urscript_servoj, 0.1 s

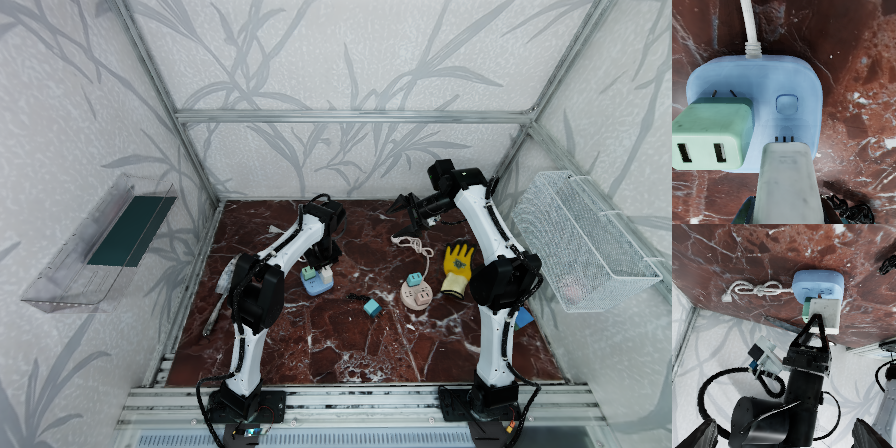R joints 10 128 136 -86 -50 90, 424 -98 242, 0 77 -64, -96 -17 -21, 73. L joints -28 121 107 -75 2 -55, 360 108 100, -2 -2 -100, 45 -89 1, 30. Camera -80 77 864, 63 -1 -78, -1 -100 1
servoj([0.1785, 2.2332, 2.3762, -1.5081, -0.8792, 1.5697]) # right
rq_move(55) # right
servoj([-0.4828, 2.1111, 1.8674, -1.3103, 0.0292, -0.9536]) # left
rq_move(173) # left

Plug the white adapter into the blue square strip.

servoj([0.1789, 2.2363, 2.3773, -1.5074, -0.8776, 1.5702]) # right
rq_move(54) # right
servoj([-0.4861, 2.1406, 1.8706, -1.3122, 0.0269, -0.9566]) # left
rq_move(211) # left
